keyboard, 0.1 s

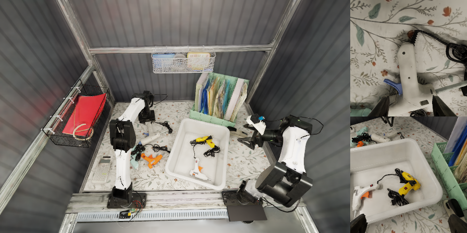R 329 608 396, -70 53 47, 56 0 83, 93. L -199 770 598, -2 100 9, 98 0 18, 55. Camera 875, -2 77 64, 100 2 0

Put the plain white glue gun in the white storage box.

L> d1 f7 w4 i1 q1
